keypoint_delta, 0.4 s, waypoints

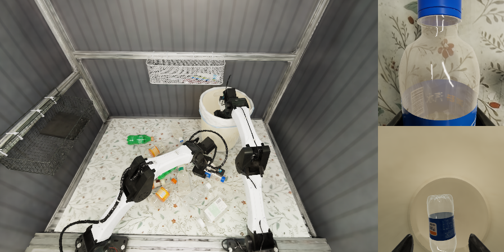R 179 646 640, -11 87 48, 99 7 12, 51. L 88 782 386, 34 94 2, -48 19 -85, 56. Camera 809, -1 74 68, 100 1 0

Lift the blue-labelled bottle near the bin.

R502479495494493512503494513 L490473500521492534482507465
